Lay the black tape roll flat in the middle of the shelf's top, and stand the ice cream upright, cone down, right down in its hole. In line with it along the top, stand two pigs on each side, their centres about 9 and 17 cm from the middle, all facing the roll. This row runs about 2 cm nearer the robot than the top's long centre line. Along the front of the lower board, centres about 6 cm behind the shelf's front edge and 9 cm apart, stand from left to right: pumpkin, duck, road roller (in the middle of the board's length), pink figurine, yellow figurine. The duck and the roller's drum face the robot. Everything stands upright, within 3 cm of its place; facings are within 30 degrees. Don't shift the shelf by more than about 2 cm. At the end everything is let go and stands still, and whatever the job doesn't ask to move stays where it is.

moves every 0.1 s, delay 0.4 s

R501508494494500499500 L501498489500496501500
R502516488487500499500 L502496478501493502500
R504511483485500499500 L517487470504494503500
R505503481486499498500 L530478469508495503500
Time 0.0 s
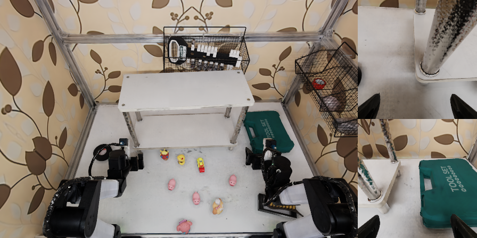C550 R584698373493527596600505506093 L441708373505554584600495497093

R507495480487500498500 L547474477509498502484
R508491481487500498500 L553477483508499502484
R507489480487499498500 L558483488505499502473
R506490478486499498500 L562481495505499501481
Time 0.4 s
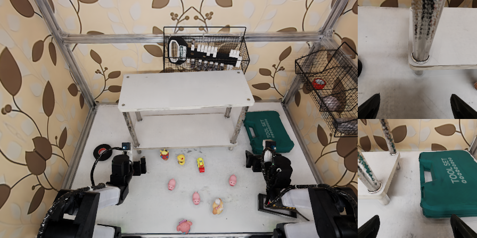C550 R584700369493535593600505505093 L447706366504552585600497497093

R505490474485499498500 L561483501505498500489
R504488472485498498500 L557487503504498499500
R505485469485499498500 L548492505504498499500
R505483467485499498500 L544494508504499498500
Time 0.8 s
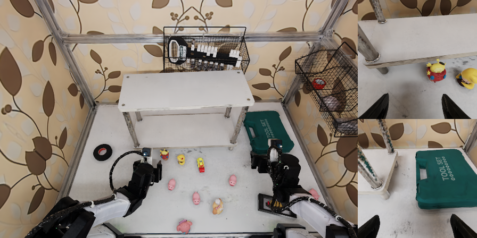C550 R587694364495542591600504504093 L470700359512546588599501486065

R504480466486499499500 L527501510503497498500
R505477466488500499500 L515507511502497499500
R504476468490500499500 L504503509502496499500
R503476471491500499500 L502497506503497498500
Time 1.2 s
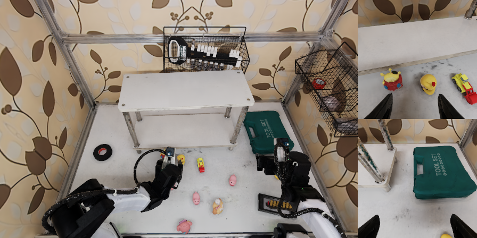C550 R590685356497551586600502502093 L493699359517544588598502480059

R503475478495500498500 L502490506504497497500
R503473483499500498500 L502489506504497497500
R502481489 L501491505503497497500
R501490493 L501492505502497498500
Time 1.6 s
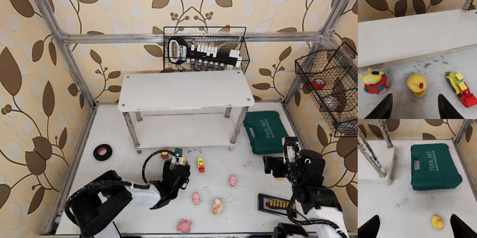C550 R592677349499556583600502501093 L497703360517546587598504479059

R500495496 L501493504502497498500
R500495498 L500495503
R500493499
R500492499
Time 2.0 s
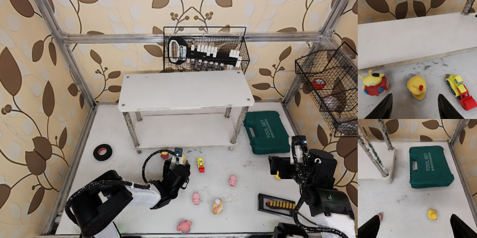C550 R593670344500557582600500499093 L497702361516543589598503481059

R500492500
R500493500
R500496500
hold
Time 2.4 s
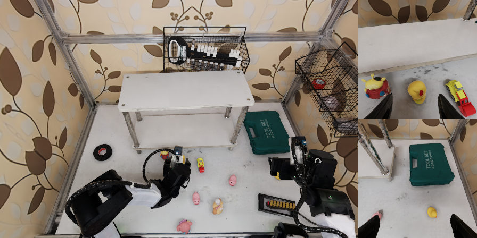C550 R593670344500558581600500500093 L497700362515542590599501483059

hold
hold
L507505507502504498500
L514509515504508495500
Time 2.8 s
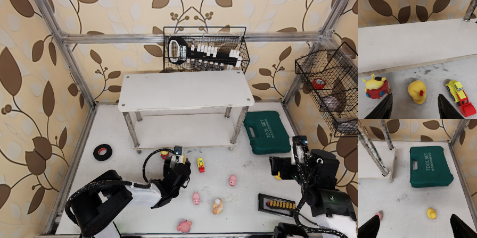C550 R593668344500557582600500500093 L497700362515542590599501483059

L513521519503507497500
L508527520502505498500
L506525516501504500500
L506521514500503500500
L506507509501503499495
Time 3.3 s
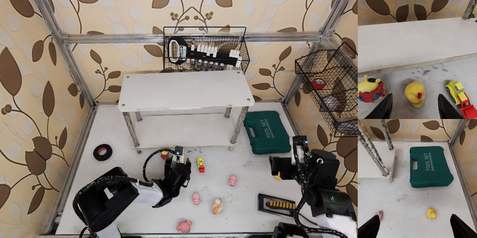C550 R593668344500557582600500501093 L498704365517541589598501481059

L505497505502503498495
L504493502502503498491
L503495501501503499491
L502496501501502499491
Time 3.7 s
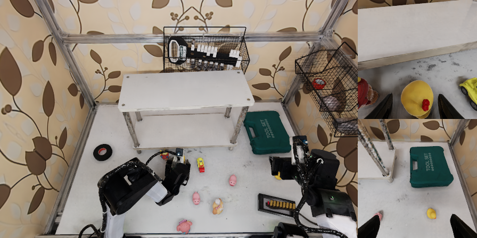C550 R593668344500557582600500501093 L498715369516544588598503481058

L502496501501502500491
L502496501501502500491
L501496501501502499491
L501496501501501499491
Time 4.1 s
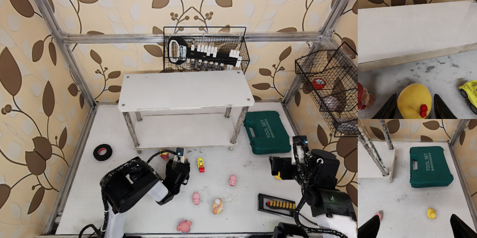C550 R593668344500557582600500501093 L499715369517543588598502480045

L501497500501501499491
L500497499501501499495
L500498499500500500495
L499486499502500497495
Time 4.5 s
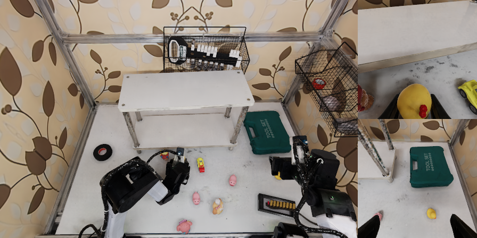C550 R593668344500557582600500501093 L499715370518543588598502479037

L499474499504500495506
L508461492506502495500
L517455486506504496500
L537463481502511501500
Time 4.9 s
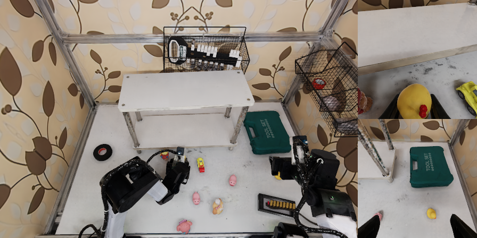C550 R593668344500557582600500501093 L500714370520542589597501478037

L555472477499517506500
L567476495499520507500
L570477511499521506500
L567488529498520505500
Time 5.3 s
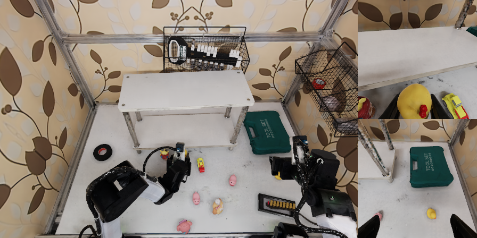C550 R593668344500557582600500501093 L505698367527533590596495473037

L562505539496520507500
L552522544494518510500
L546528543493517510500
L539525537493514509500
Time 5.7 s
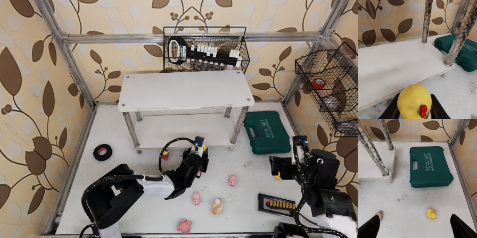C550 R593668344500557582600500500093 L528684370545528585589496454037

L533522531493513509500
L525520524494510507500
L520519521495507506500
L512526513495504505500
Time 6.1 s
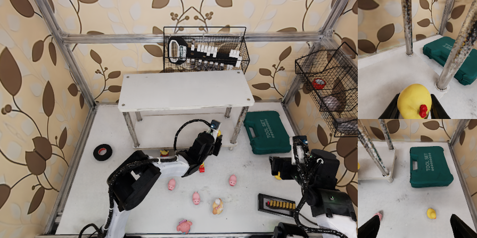C550 R593668344500557582600500500093 L541686386554532578582498443037

L507531507495503505500
L504529501495502505500
L503522501496501504500
L503515501497501503500
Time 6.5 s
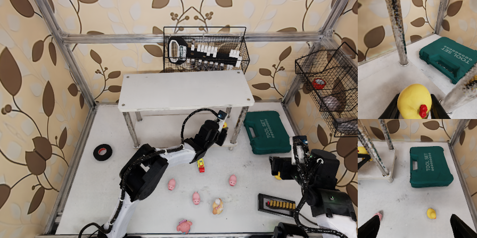C550 R593668344500557582600500500093 L548686395559535573578500437037

L503511502
L503510502
L503511502
L502510501
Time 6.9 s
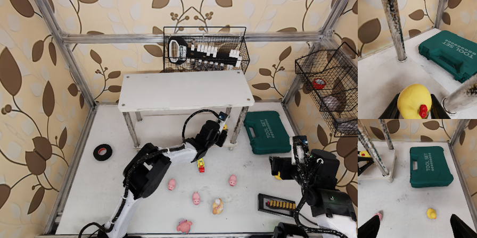C550 R593668344500557582600500500093 L549691396559539571577500436037

L500509501
L500505500
hold
L500498501
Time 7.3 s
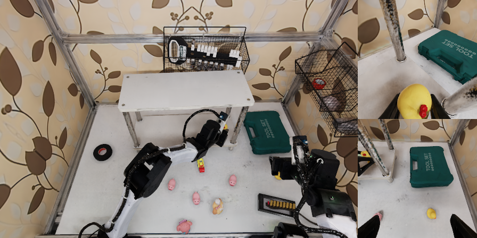C550 R593668344500557582600500500093 L549692396559540571577500436037

L500498501
hold
hold
L500506499
